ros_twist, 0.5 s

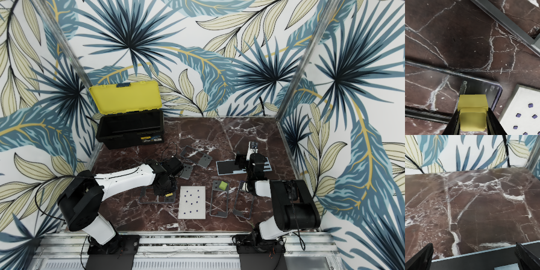R 392 -299 90, 92 -5 -40, -7 -100 -4, 93. L 217 101 40, 10 0 -99, 29 -96 3, 30. Camera -110 -61 878, 62 -1 -78, -1 -100 0

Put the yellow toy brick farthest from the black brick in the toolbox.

right_twist: {linear: {x: 0.000, y: 0.000, z: 0.000}, angular: {x: 0.00, y: 0.00, z: 0.00}}
right_gripper: {position: 0.093}
left_twist: {linear: {x: 0.135, y: 0.052, z: 0.137}, angular: {x: -0.35, y: -0.33, z: 0.69}}
left_gripper: {position: 0.019}
